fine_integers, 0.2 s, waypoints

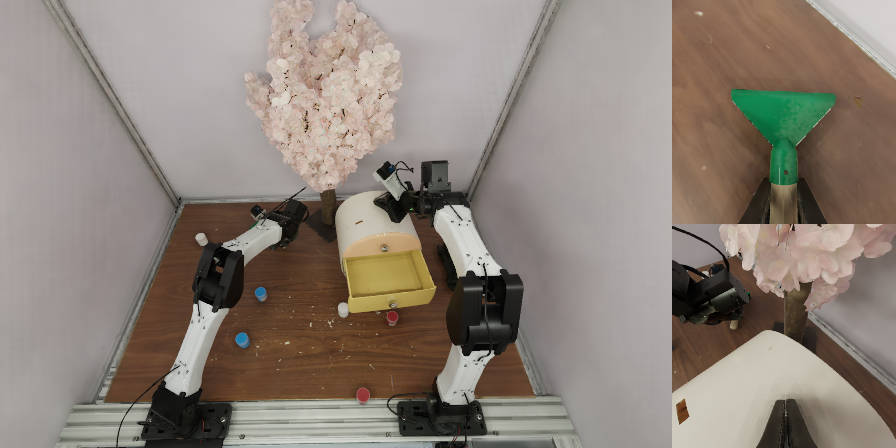R 481 -181 265, 54 67 -51, 79 -62 3, 0. L 563 175 27, 53 50 -69, 76 -64 12, 19. Camera -121 -76 890, 64 2 -77, -1 -100 -3
48101,-18080,26500,-21682,-10761,-12515,0,56344,17472,2717,-24130,-11988,-11109,1889

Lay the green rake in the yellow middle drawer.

47927,-18170,25161,-22014,-10550,-11914,0,56345,17473,2713,-24130,-11983,-11109,1056
